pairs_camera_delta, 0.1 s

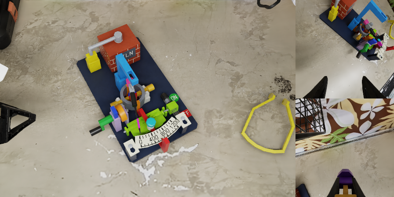R 236 -283 685, 3 -33 94, 97 25 6, 21. L -256 33 593, 55 -7 83, 82 19 -53, 56. Camera 709, 2 -46 -89

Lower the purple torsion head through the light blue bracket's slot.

R: position x=-35 y=-16 z=-50 rotation rx=+8.1 ry=-3.2 rz=+1.0 grip=-21 | L: position x=+8 y=-3 z=-4 rotation rx=-4.7 ry=+4.5 rz=-4.5 grip=+1
